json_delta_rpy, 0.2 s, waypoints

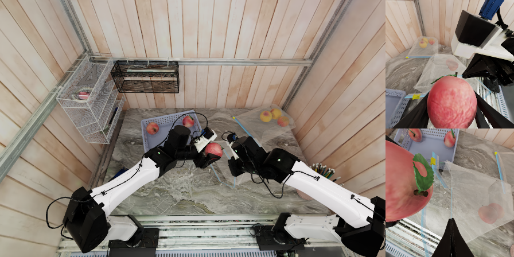R 234 -105 235, 53 23 -82, 41 -91 1, 1. L 260 -24 272, 26 -88 -40, -94 -33 12, 68. Camera -117 72 882, 63 -2 -77, -2 -100 1

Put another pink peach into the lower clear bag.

{"right": {"position": {"x": -0.1, "y": 0.0, "z": 0.0}, "rotation": {"roll": -0.3, "pitch": 0.1, "yaw": 0.3}, "grip": 0.00}, "left": {"position": {"x": -10.2, "y": -22.6, "z": -18.8}, "rotation": {"roll": -1.0, "pitch": 0.9, "yaw": 0.9}, "grip": 0.67}}
